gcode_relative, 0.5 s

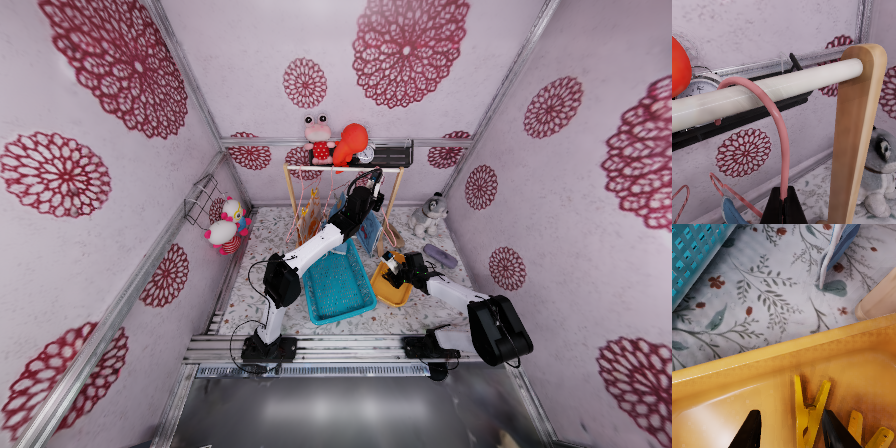R 283 -179 49, 45 44 -78, 69 -73 -1, 39. L 479 -105 389, 86 -51 -3, -51 -85 -11, 4. Camera -112 56 891, 63 0 -77, 0 -100 0

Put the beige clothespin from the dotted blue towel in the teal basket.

T1 G91 G1 X0.0 Y0.0 Z0.0 A0.0 B0.0 C0.0 S39.9
T2 G91 G1 X-1.5 Y5.6 Z-0.6 A-0.5 B0.4 C-10.9 S0.0
